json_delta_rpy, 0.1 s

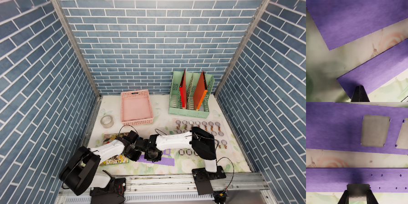R 122 31 33, 0 0 -100, -21 -98 0, 23. L 142 132 15, -8 -33 -94, -55 -77 32, 0. Camera -139 68 891, 66 -8 -75, -11 -99 1

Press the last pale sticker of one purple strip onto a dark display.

{"right": {"position": {"x": 0.2, "y": 0.7, "z": 0.1}, "rotation": {"roll": 0.1, "pitch": 0.0, "yaw": 0.0}, "grip": 0.20}}
